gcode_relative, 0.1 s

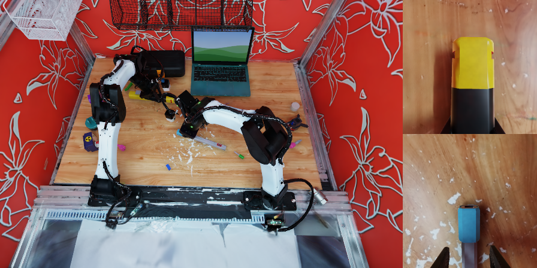R 280 35 46, 12 31 -94, 94 -34 0, 41. L 478 182 18, -5 -49 -87, -99 10 0, 33. Camera -154 -33 869, 46 0 -89, 2 -100 1

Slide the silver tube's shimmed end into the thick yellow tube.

T1 G91 G1 X0.4 Y0.6 Z-3.0 A0.0 B0.0 C0.0 S40.6
T2 G91 G1 X0.0 Y0.0 Z0.0 A0.0 B0.0 C0.0 S20.7
